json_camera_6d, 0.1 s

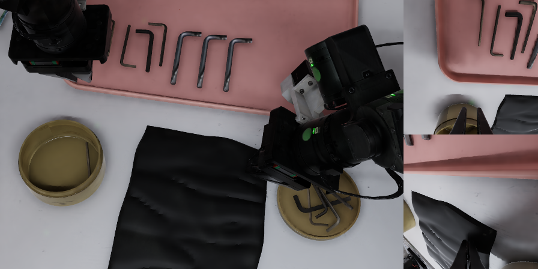R 65 39 743, -60 26 76, 78 40 48, 0. L -144 -75 732, 7 39 92, 100 0 -8, 11. Camera 701, 3 -44 -90
{"right": {"position": [0.065, 0.039, 0.743], "rotation": [0.182, -0.880, 0.439, 0.782, 0.400, 0.478], "gripper": 0.000}, "left": {"position": [-0.144, -0.075, 0.732], "rotation": [0.031, -0.919, 0.392, 0.997, -0.001, -0.081], "gripper": 0.011}}

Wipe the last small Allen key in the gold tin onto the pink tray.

{"right": {"position": [0.069, 0.045, 0.747], "rotation": [0.181, -0.875, 0.448, 0.794, 0.399, 0.458], "gripper": 0.000}, "left": {"position": [-0.149, -0.016, 0.683], "rotation": [-0.118, -0.903, 0.413, 0.983, -0.166, -0.083], "gripper": 0.010}}
